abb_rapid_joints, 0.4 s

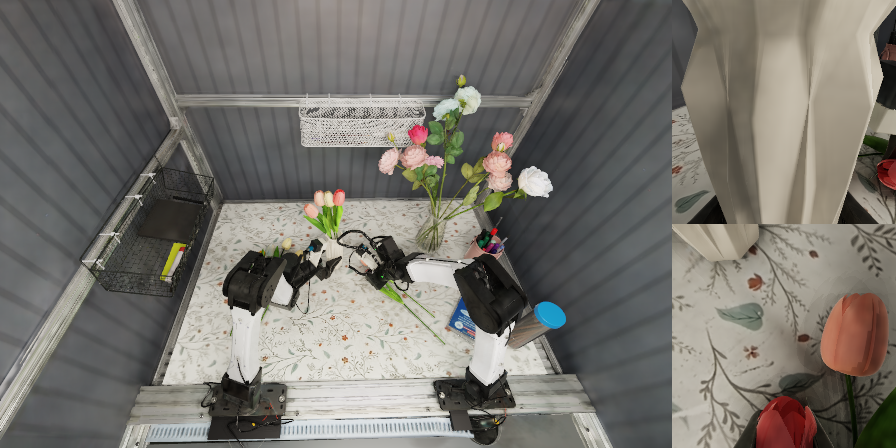R joints 31 111 63 -12 -6 -12, 366 -59 20, 36 34 -87, 71 -71 1, 23. L joints -18 125 41 77 33 3, 423 74 80, 63 -77 -10, -77 -64 2, 61. Camera -110 74 887, 64 -1 -77, -2 -100 0
T_ROB_R: MoveAbsJ [30.6,110.9,62.8,-12.2,-5.6,-12.3], vmax, fine, tool0;
T_ROB_R: g_MoveTo 23.4;
T_ROB_L: MoveAbsJ [-17.6,124.6,41.3,76.9,32.6,2.8], vmax, fine, tool0;
T_ROB_L: g_MoveTo 61.1;

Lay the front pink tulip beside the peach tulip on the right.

T_ROB_R: MoveAbsJ [30.5,110.9,62.8,-12.6,-6.0,-12.3], vmax, fine, tool0;
T_ROB_R: g_MoveTo 19.2;
T_ROB_L: g_MoveTo 55.5;
